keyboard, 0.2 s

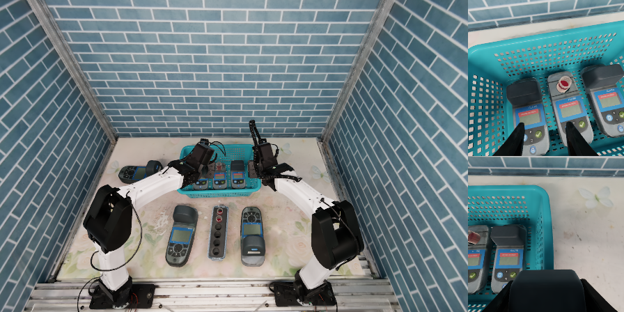R 115 732 562, -4 71 70, 100 0 5, 64. L -106 748 574, 10 71 70, 99 0 -15, 45. Camera 890, 1 76 64, 100 -1 0

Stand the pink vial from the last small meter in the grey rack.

R> d7 f6 s3 k1 x11 L> d20 f18 w5
